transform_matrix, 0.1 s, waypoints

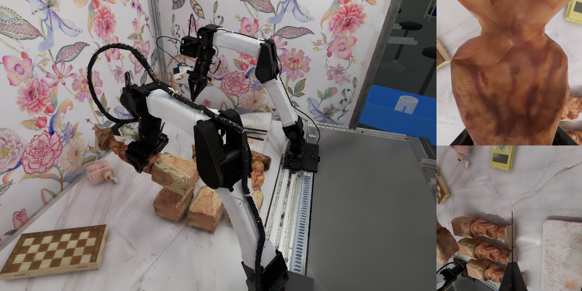R 422 -248 233, 15 47 -87, -8 -87 -49, 2. L 418 115 185, 29 -4 -96, -6 -100 3, 74. Camera 11 595 675, 28 -75 -59, -94 -34 -1
right matrix: 0.985 -0.077 0.153 0.422 -0.142 -0.869 0.474 -0.248 0.097 -0.488 -0.867 0.233; gripper: 0.002
left matrix: 0.956 -0.058 0.289 0.418 -0.048 -0.998 -0.042 0.115 0.291 0.026 -0.956 0.185; gripper: 0.074

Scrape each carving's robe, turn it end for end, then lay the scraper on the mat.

right matrix: 0.985 -0.073 0.155 0.422 -0.140 -0.865 0.482 -0.248 0.098 -0.496 -0.863 0.234; gripper: 0.000
left matrix: 0.943 -0.257 0.210 0.406 -0.260 -0.966 -0.012 0.116 0.206 -0.043 -0.978 0.178; gripper: 0.033
